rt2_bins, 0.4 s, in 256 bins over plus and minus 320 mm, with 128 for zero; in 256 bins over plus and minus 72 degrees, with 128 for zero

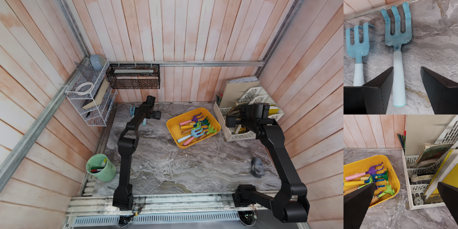R 349 -306 293, 79 1 -62, 1 -100 0, 86. L 566 236 65, 54 19 -82, -3 -97 -25, 37. Camera -111 67 892, 63 -2 -77, -2 -100 0

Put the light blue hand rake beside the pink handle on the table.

0 128 128 128 128 128 128 0 101 82 142 121 146 78 145
